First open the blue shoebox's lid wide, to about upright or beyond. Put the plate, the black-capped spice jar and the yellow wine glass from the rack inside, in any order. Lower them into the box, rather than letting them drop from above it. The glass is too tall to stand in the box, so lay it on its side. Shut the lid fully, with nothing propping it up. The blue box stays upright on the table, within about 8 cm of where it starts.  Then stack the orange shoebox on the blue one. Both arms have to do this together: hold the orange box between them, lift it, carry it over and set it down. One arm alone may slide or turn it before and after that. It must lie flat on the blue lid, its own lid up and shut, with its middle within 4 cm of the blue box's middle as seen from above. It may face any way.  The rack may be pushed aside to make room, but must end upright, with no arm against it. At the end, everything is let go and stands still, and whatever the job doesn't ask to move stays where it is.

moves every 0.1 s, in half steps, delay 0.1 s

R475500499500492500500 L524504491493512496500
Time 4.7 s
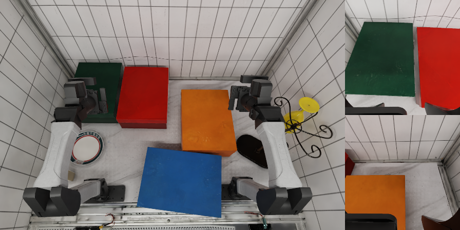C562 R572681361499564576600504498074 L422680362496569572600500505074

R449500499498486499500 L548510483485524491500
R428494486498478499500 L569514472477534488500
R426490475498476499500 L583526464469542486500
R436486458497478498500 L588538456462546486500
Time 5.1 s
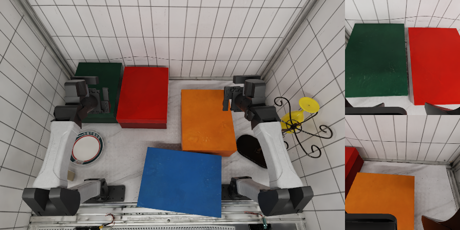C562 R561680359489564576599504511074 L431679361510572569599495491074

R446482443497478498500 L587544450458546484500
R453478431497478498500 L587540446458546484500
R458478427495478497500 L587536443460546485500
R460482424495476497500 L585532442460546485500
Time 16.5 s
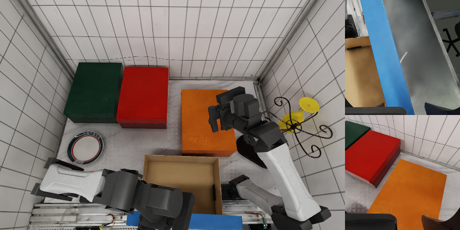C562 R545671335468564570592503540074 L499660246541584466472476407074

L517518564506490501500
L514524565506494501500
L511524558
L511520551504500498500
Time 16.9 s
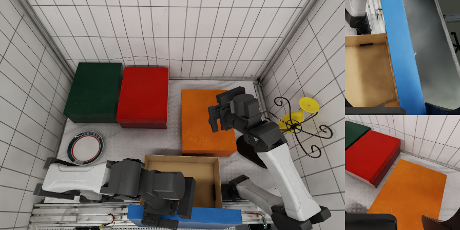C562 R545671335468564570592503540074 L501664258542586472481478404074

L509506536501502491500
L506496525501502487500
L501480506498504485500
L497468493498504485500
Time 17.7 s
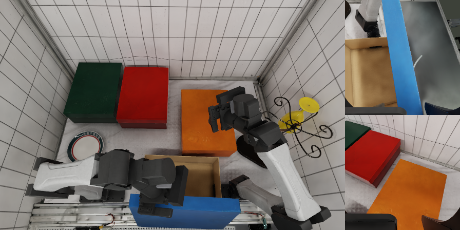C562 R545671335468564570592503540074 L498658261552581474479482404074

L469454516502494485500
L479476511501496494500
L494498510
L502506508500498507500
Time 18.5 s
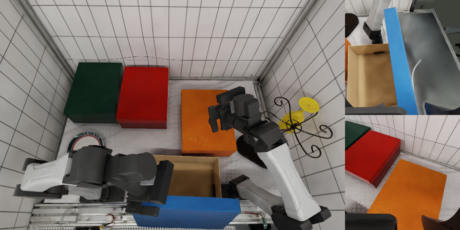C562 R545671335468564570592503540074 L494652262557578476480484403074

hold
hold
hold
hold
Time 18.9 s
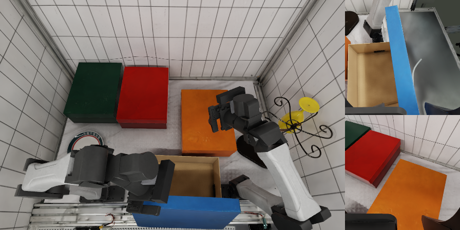C562 R545671335468564570592503540074 L494652262557578476481484403074

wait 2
L492498516498484499482
L483496532496468500482
L471498543493454500493
L463498545493446500508
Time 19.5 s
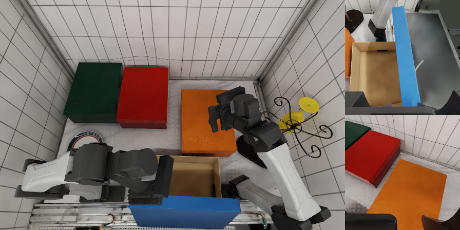C562 R545671335468564570592503540074 L492651268560578484495483402057

L462502542492444502500
L465506542492444502500
L464514543491442504500
L464518543490442505500
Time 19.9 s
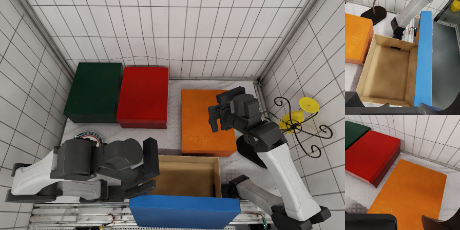C562 R545671335468564570592503540074 L487651275562578496519480404056

L464518543491442504500
L463520541491442504500
L461524540491442504500
L463526538492442502500
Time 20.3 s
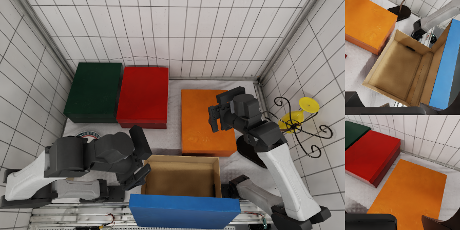C562 R545671335468564570592503540074 L480654284559580513550477416056

L463528538492442502500
L463528538492442502500
L464530539492440502500
L465532537493440503500
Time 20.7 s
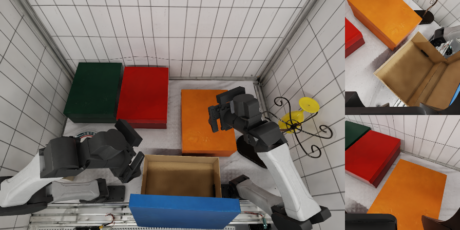C562 R545671335468564570592503540074 L474658290553581525570475433056

L464534536493442503500
L462534535494442501500
L459534536494440501500
L461534532494440501500
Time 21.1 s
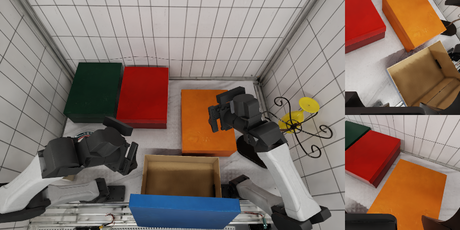C562 R545671335468564570592503540074 L466663297541583538588475460056

L461536532494440501500
L460540531494442501500
L458542530494442501500
L459540529494442501500
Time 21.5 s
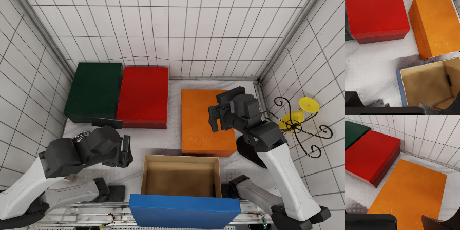C562 R545671335468564570592503540074 L459669303527585545596476488056

L460538527494442501500
L458540526494442501500
L456542525496442502500
L454542521497442501500
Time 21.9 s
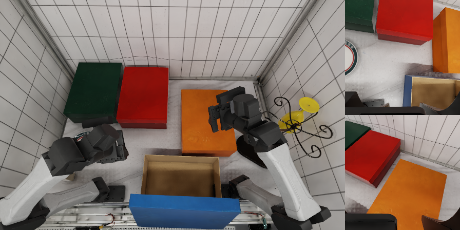C562 R545671335468564570592503540074 L453674306513587548597478514056

L455542519497442501500
L455542519497440501500
L455542519499440502500
L455544517499442502500
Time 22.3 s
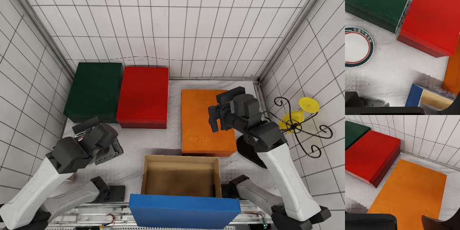C562 R545671335468564570592503540074 L445680309498588548589480542056

L453544516499442502500
L452542513499442502500
L452542513499442502500
L453542511501442503500
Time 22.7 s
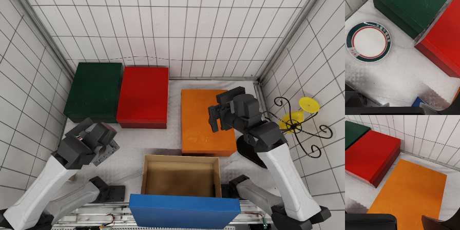C562 R545671335468564570592503540074 L436687311480589542570483569056

L454544509501442503500
L455544508501442503500
L454544507501442503500
L454544507501442503500
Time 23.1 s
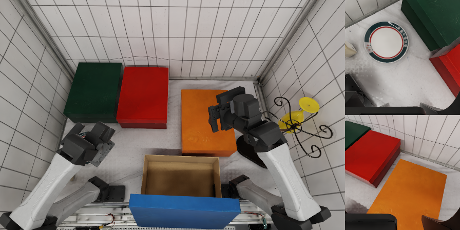C562 R545671335468564570592503540074 L428693311468589533547485587056

L454546507501442503500
L455546508502442504500
L455548508502444504500
L457548509504444505500
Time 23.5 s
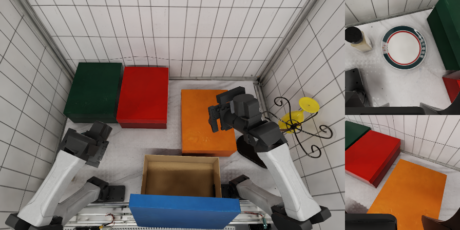C562 R545671335468564570592503540074 L421700309457588519520488597056

L455548508505444503500
L455550508507444504500
L453552508507444504500
L453554508507444504500
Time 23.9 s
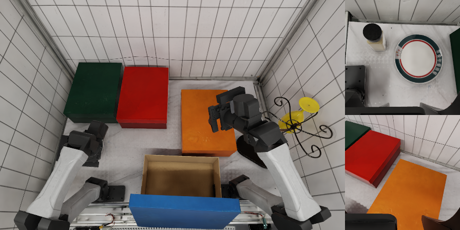C562 R545671335468564570592503540074 L413707307452587504490490599056

L455554508509452505500
L461550509509462505500
L469542509509472505500
L474536512508482502500
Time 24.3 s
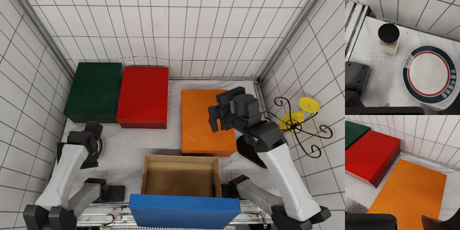C562 R545671335468564570592503540074 L408713306450587494472490595056

L478532512508490502500
L484530511508494502500
L490524508
L491522506
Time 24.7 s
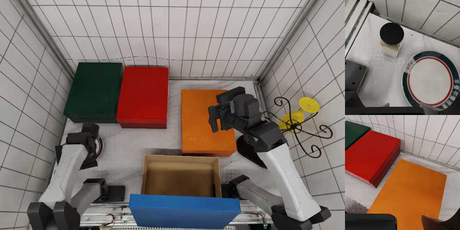C562 R545671335468564570592503540074 L406717306450587494466487593056

L490522505
L486524503502504501500
L487524502
L491518504503506502500
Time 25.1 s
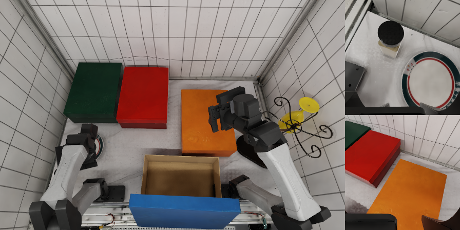C562 R545671335468564570592503540074 L404719306451587493465488593056

L497514505503506502500
L500508504503504502500
L499508502
L500508500
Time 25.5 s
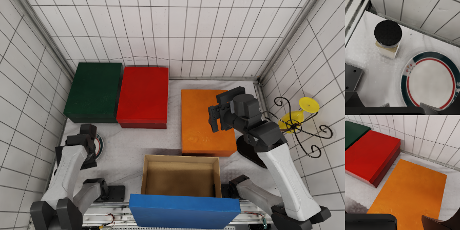C562 R545671335468564570592503540074 L404720307450587494466487593056

L500508500
L500506500
hold
hold
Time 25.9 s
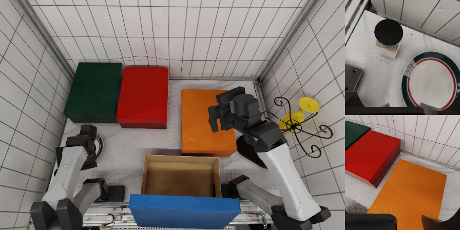C562 R545671335468564570592503540074 L404721306450586495467486593056

hold
hold
L487516499
L477532500
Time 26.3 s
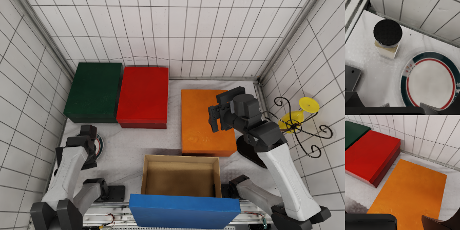C562 R545671335468564570592503540074 L403721307450586495467486593056

L478530501
L479528508
L480524513
L482524510
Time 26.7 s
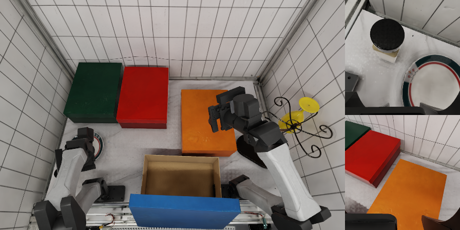C562 R545671335468564570592503540074 L399727306449586495467486593056

L486524508
L488520509
L489520507
L494514506
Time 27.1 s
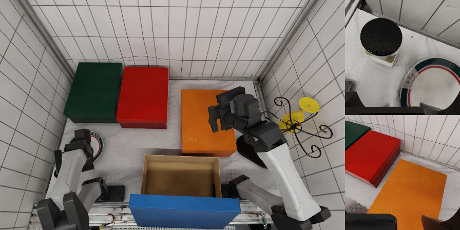C562 R545671335468564570592503540074 L397729306449586495467486593056

L497514505
L497516505
L493520503
L494520501
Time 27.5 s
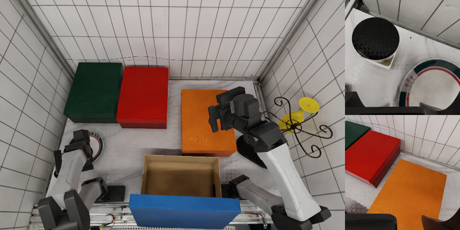C562 R545671335468564570592503540074 L396731306448585495468485594056

L498514503
L501508506
L504506505
L505506503
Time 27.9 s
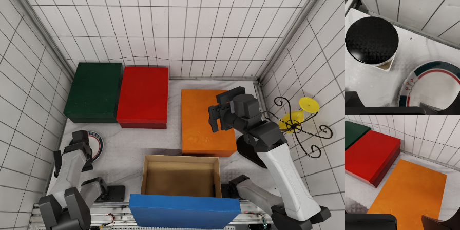C562 R545671335468564570592503540074 L395732307448585496468485594056

L506506501
L507506500
L507504500
L504502500
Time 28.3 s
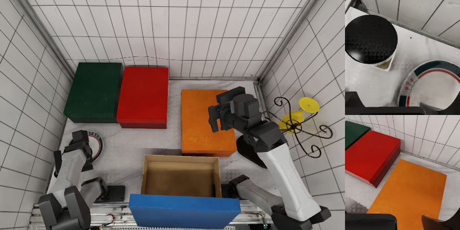C562 R545671335468564570592503540074 L395733307449586496468486594056

hold
hold
L500500500499500502460
L500500500501500503460
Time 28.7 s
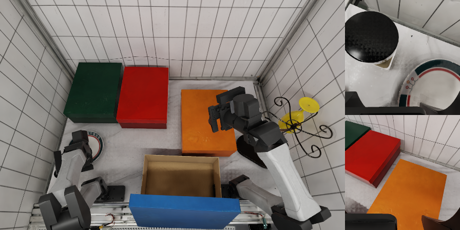C562 R545671335468564570592503540074 L395733307450587496467486594042

L500500500501500503460
L500498500501500503480
L500500496497502501485
L500500493497502501485
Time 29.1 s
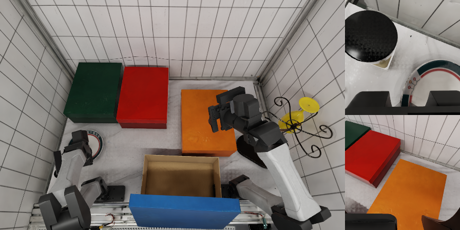C562 R545671335468564570592503540074 L395733307450586496467484593015

L500500493497502501486
L500500493
L501502491
L501504491
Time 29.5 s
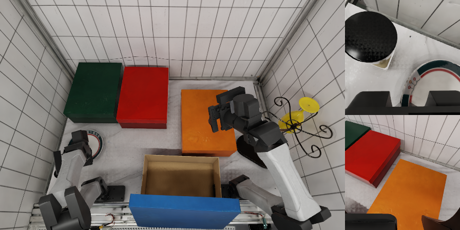C562 R545671335468564570592503540074 L395733308449586497467484593014

L502504492
L502504492
L502504492
L502504492
L502502492
L502502492
L502502492
L501502494
L500502496
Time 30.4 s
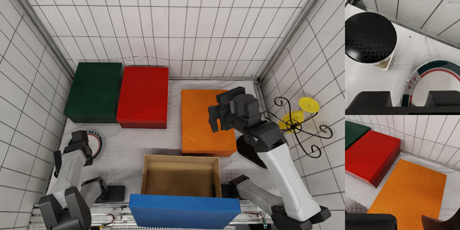C562 R545671335468564570592503540074 L395733307449586497468484593014

L502502497
L502502497
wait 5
L502480497
L502458497
L501436503
L496424514
L491424530504498500489
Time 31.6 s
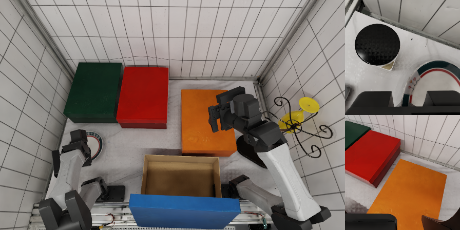C562 R545671335468564570592503540074 L396727305450586493468489594010

L488424542508496502490
L485426552510496504491
L482426557512496503492
L479426565516496505493
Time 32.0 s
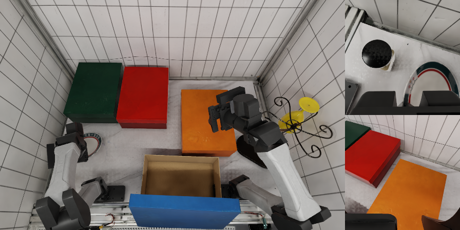C562 R545671335468564570592503540074 L395717308451587489469494595006

L477424568517496506494
L476428577519496507494
L473430582520496505495
L472434588522496506496
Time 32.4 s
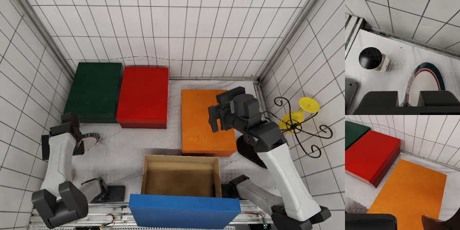C562 R545671335468564570592503540074 L393710313452587488469496595004

L470436594524496507496
L470428590525494509497
L471420581525494509497
L487408563526498507498
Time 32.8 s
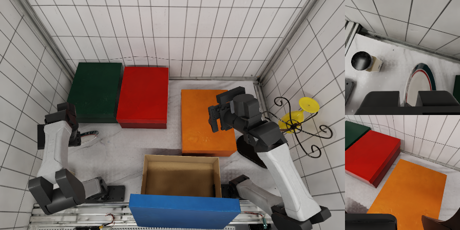C562 R545671335468564570592503540074 L390703321452587488469496595001

L503404544525502506499
L530412535524514503499
L551422539525524501498
L564428542531530500498
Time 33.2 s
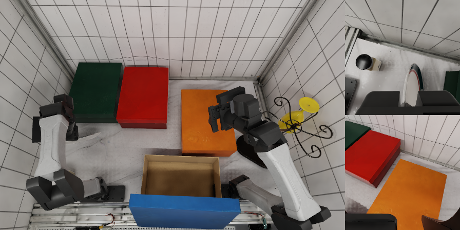C562 R545671335468564570592503540074 L394694322452587490477499597002

L569426540534532498498
L569426537538532495498
L570426539539532494498
L575432539539534494498
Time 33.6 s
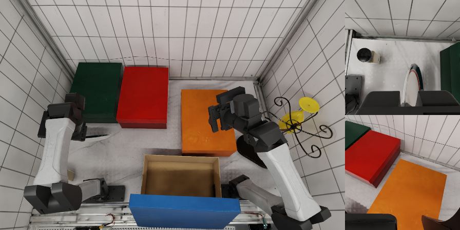C562 R545671335468564570592503540074 L407688322454589503502498600002

L579434539539534491498
L583438537538536488498
L583438533537534485498
L586438525534534483498
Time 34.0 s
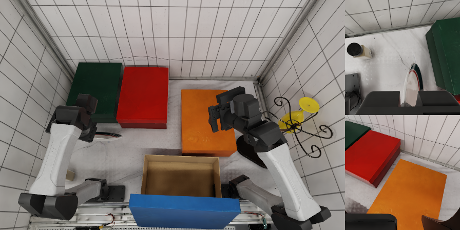C562 R545671335468564570592503540074 L418685323459590516522493597002

L589438520532536482498
L590440513530536481498
L590442506529536480498
L591442502527534479498
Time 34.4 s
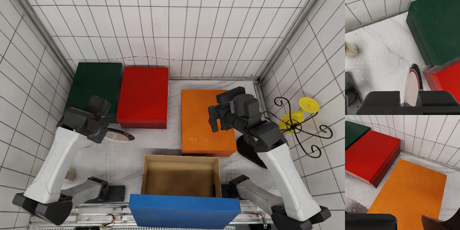C562 R545671335468564570592503540074 L431682324468590529545487588002

L591442502527534479498
L593442498525534478498
L592442496525534475498
L594442497524534472498
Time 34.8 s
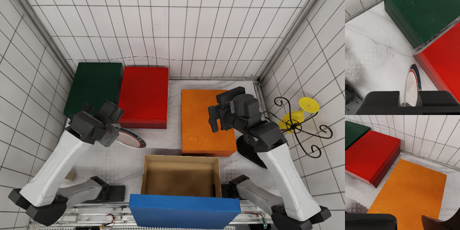C562 R545671335468564570592503540074 L444679321479590538564483575002

L596444496524534472498
L601444496523534470498
L607442498524534468498
L612442501524534465498
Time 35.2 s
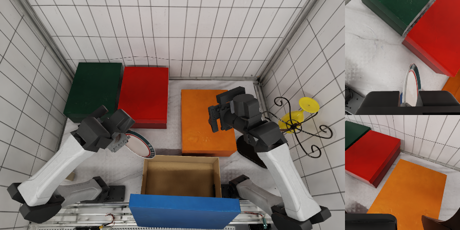C562 R545671335468564570592503540074 L456678316492590542581481555002

L618442502524534465498
L626444502523534463498
L632444499522534460498
L634446496522534457498
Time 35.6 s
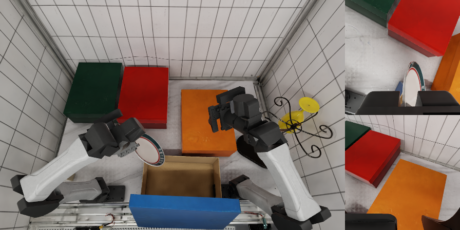C562 R545671335468564570592503540074 L466677312501590545590480539001

L635448491519534458499
L637450488517534457499
L638452482515534457499
L638456477514534459499
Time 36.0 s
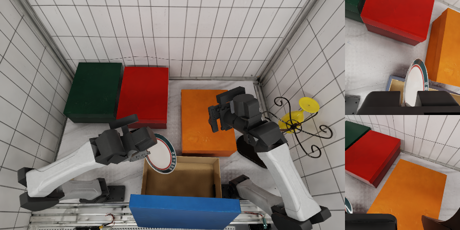C562 R545671335468564570592503540074 L479678307512588546595476519001

L639460473511534460499
L635468471510534461499
L635474471508532460499
L631482470507530462499
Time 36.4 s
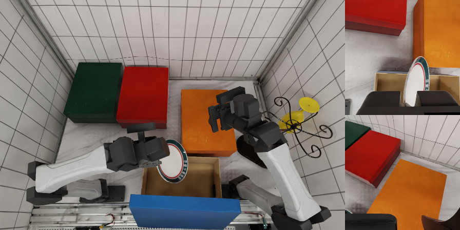C562 R545671335468564570592503540074 L492681300524587543597475497001

L628492468506528464499
L624498466507526466499
L625500464505526465499
L607484479504516463499
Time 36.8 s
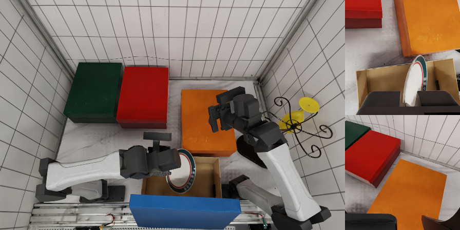C562 R545671335468564570592503540074 L501687294528588538596478481001

L600484486502510462499
L591484490502506462499
L586488490503506464500
L574488491503504469500
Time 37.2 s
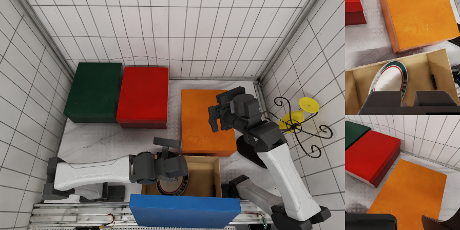C562 R545671335468564570592503540074 L507692291534586537593474473000

L567490494502500471500
L500500500500500500500
L500500500
L504492500
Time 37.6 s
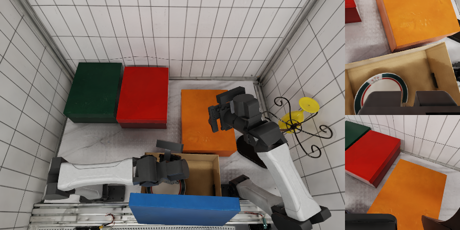C562 R545671335468564570592503540074 L505695290531588536593479471000

L523486500500498488500
L534482502501496484500
L538480502500496481500
L538480502500496481500
